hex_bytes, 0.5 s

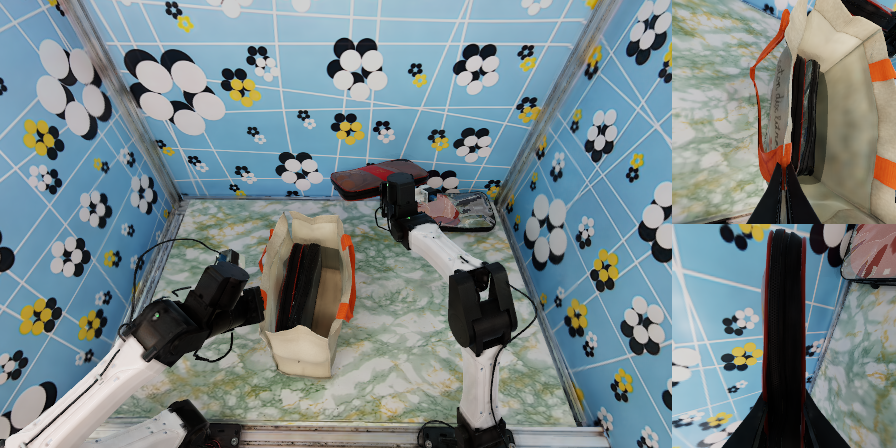R 146 694 699, -3 35 93, 7 93 -35, 27. L -169 672 332, 29 76 58, 93 -37 2, 3. Camera 914, 0 78 63, 100 1 0

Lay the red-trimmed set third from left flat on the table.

710A789348148D5840FFF800800800800800800FFF
